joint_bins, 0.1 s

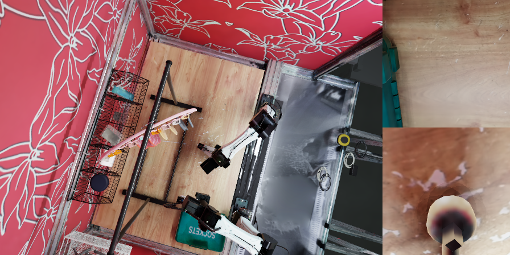R joints 58 119 87 -61 -1 70, 205 9 22, -4 -4 -100, -23 -97 5, 9. L joints -13 78 65 -68 -3 -12, 249 258 134, 16 0 -99, 0 -100 0, 55. Camera 350 20 1314, 3 -9 -100, -96 -27 0

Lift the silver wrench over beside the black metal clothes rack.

128 128 127 130 128 128 0 128 128 128 128 128 128 150
